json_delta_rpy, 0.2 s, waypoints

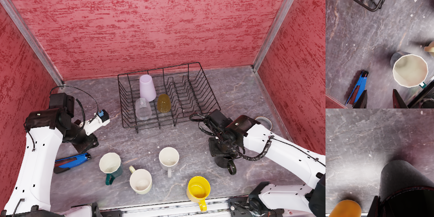R 196 -193 108, 13 -1 -99, -3 -100 0, 7. L 245 281 204, 20 -20 -96, -79 -61 -4, 36. Camera -82 43 854, 56 -4 -83, -9 -100 -2

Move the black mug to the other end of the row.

{"right": {"position": {"x": 14.2, "y": -5.7, "z": -16.9}, "rotation": {"roll": 0.3, "pitch": -3.9, "yaw": -4.5}, "grip": 0.00}, "left": {"position": {"x": -0.1, "y": 0.2, "z": -0.2}, "rotation": {"roll": 0.1, "pitch": 0.0, "yaw": -0.1}}}
